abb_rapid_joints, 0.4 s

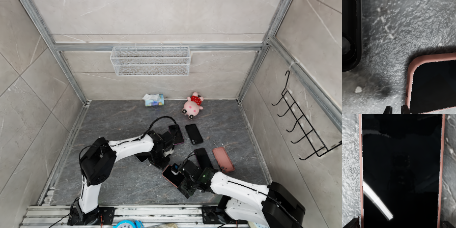R joints 52 64 26 -32 0 0, 135 -136 26, 21 27 -94, 78 -62 0, 73. L joints -50 117 85 -58 13 -13, 217 -10 29, -18 -13 -98, -58 -79 21, 11. Camera -117 -57 888, 64 -1 -77, -1 -100 0
T_ROB_R: MoveAbsJ [52.1,63.9,26.1,-32.5,0.2,0.0], vmax, fine, tool0;
T_ROB_R: g_MoveTo 73.4;
T_ROB_L: MoveAbsJ [-50.3,117.4,84.9,-57.8,12.7,-13.2], vmax, fine, tool0;
T_ROB_L: g_MoveTo 10.7;

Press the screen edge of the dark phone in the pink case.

T_ROB_R: MoveAbsJ [52.4,64.9,24.1,-35.3,0.4,0.2], vmax, fine, tool0;
T_ROB_R: g_MoveTo 72.7;
T_ROB_L: MoveAbsJ [-50.3,117.1,85.3,-56.7,14.1,-12.7], vmax, fine, tool0;
